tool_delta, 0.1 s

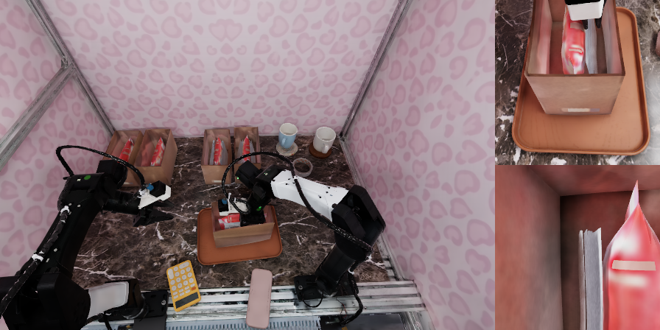R -7 762 340, -37 91 -18, -14 14 98, 14. L -228 649 324, 78 62 11, 14 0 -99, 39. Camera 881, 1 79 61, 100 -1 0

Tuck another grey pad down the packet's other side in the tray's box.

R500500500500500500499 L500500500500500500501
